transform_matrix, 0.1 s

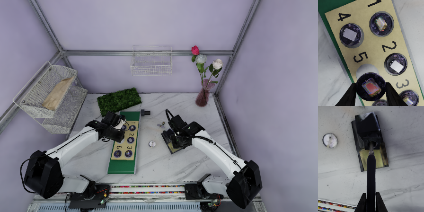R 217 -174 148, 25 6 -97, 22 -98 0, 13. L 284 175 110, 33 -14 -94, -39 -92 0, 43. Camera -126 -59 897, 63 -1 -77, -1 -100 0
right matrix: 0.943 0.219 0.250 0.217 0.212 -0.976 0.056 -0.174 0.256 0.000 -0.967 0.148; gripper: 0.013
left matrix: 0.861 -0.391 0.325 0.284 -0.365 -0.920 -0.138 0.175 0.353 0.000 -0.935 0.110; gripper: 0.043

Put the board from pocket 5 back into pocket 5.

right matrix: 0.946 0.218 0.242 0.219 0.212 -0.976 0.052 -0.175 0.247 0.002 -0.969 0.136; gripper: 0.000
left matrix: 0.851 -0.401 0.340 0.285 -0.375 -0.916 -0.140 0.182 0.368 -0.008 -0.930 0.097; gripper: 0.037
